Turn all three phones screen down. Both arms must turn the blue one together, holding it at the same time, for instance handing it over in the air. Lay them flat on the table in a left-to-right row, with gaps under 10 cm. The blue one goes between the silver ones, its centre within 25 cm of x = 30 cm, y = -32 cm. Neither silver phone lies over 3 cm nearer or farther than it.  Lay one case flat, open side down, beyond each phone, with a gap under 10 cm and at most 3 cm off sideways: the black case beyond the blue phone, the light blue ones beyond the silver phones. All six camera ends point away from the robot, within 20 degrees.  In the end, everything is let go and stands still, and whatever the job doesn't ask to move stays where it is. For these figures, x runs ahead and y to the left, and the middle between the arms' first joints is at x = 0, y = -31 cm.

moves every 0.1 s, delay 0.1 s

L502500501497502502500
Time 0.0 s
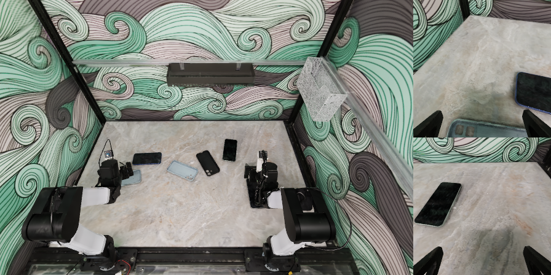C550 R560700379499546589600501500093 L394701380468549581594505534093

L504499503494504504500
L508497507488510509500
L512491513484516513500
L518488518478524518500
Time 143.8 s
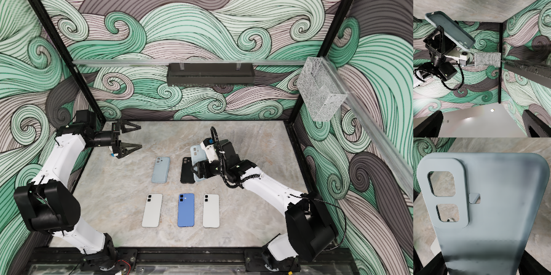C550 R494681364442572538580541543074 L439640373595521524476497597093

R532547510464523468490 L497505505
R532543507468521469490 L497504505
R532540505470519470490 L497505505
R531535502474516472490 L497504505
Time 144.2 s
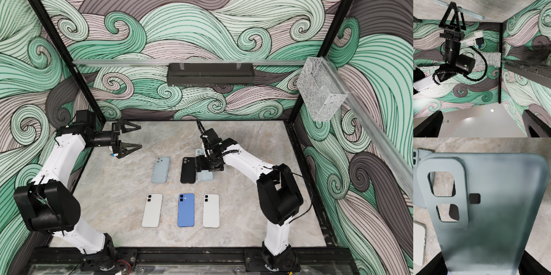C550 R499695370474595517596523516074 L439640373595521524476497597093

R529531501477514474490 L497504505
R526526497482512478490 L497504505
R523523496485510481490 L497504505
R519519495490508486490 L497504505
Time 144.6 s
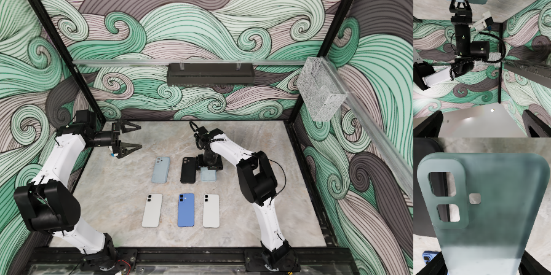C550 R503705372496600499600504504074 L439640373595521524476497597093

R515516496494506491490 L497504505
R512515496497505494490 L497505505
R509516498498504496490 L497505505
R509520498498504497490 L497504505
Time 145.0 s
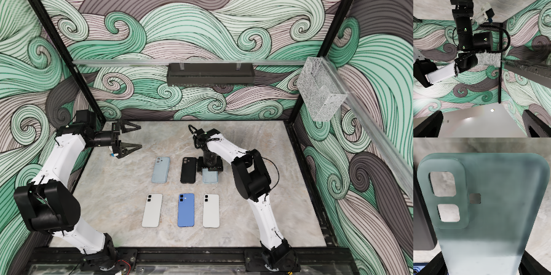C550 R505709372501600495600499502074 L439640373595521524476496597093

R508524498498503497490 L497504505
R508523498499503497490 L497504505
R507520499500503498490 L497505505
R506516500500503498490 L497504505
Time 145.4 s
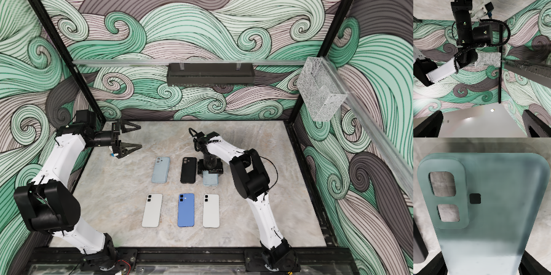C550 R505715371502600494600498502074 L439640373595521524476496597093

R506513500500503498490 L498504504
R506510500500503498490 L498503504
R507508499499503498490 L498503504
R507507498499503497490 L498503503
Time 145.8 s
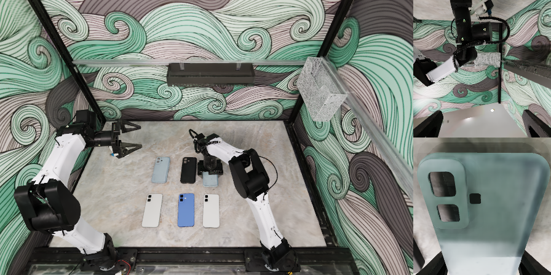C550 R505716371501600495600499502074 L439640374595521524476496597093

R507507498499503497490 L498504503
R507507498499503497490 L498504503
R507507498499503497490 L498503503
R507507498499503497490 L498503503
R507507498499503497490 L498504503
R507507498499503497490 L498504503
R507506498499503498490 L498503503
R507506498499502498490 L498503503
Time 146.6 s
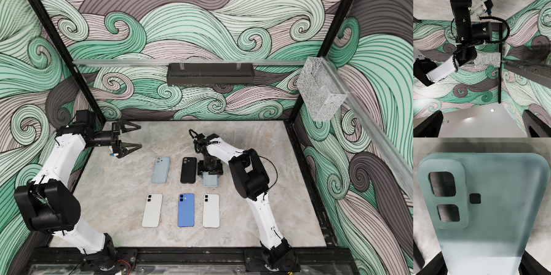C550 R505716371501600495600499501074 L439640374595521524476496597093

R507506498499502497490 L498504503
R507506498499502497490 L498504503
R507506498499502497490 L498504503
R507506498 L498503503
R507506498 L498503503
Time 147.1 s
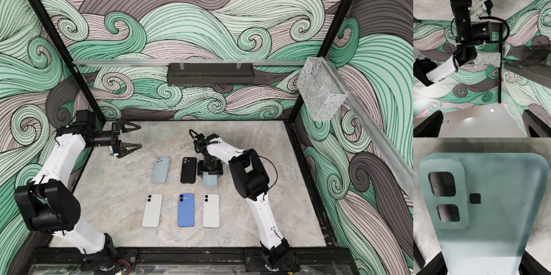C550 R505716371501600494600499500074 L439640374595521524476496597093

R507506498 L498504503
R507506498 L498503503
R507506498 L498503503
R507506498 L498503503
R507506498 L498503503
R507506498 L499503502
R507506498 L499502502
R507506498 L499502502
R507506498 L499502502
R505504499499501498490 L499502502
R503501499500500499490 L499503502
R503501500500500499520 L499503502
R503501500500500499520 L499502502
R503501500500500499514 L499503502
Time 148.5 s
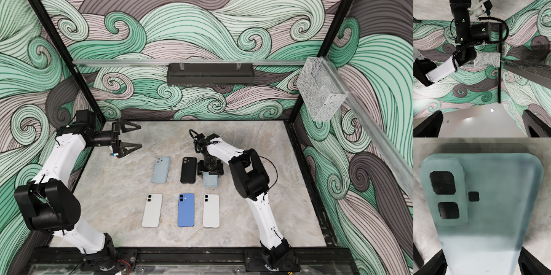C550 R507716371503600494600497499091 L439640374595521524476496597093

R497502499 L499503502
R497502499 L499503502
R497502499 L499503501
R497496499 L499503501
R497491499 L499503501
R498479499 L499502501
R497468501 L499503501
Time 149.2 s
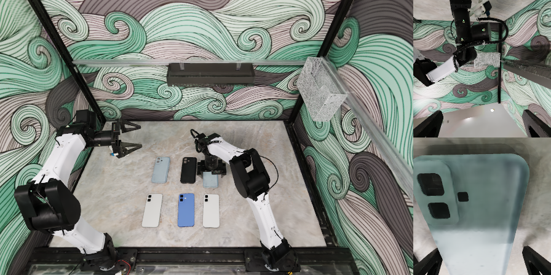C550 R507716371503600494600497499091 L439640374595521524476496597093

R499457500 L499503501
R503452497502500502500 L499502501
R524450485505499503500 L499503501
R541445475510499504500 L499502501
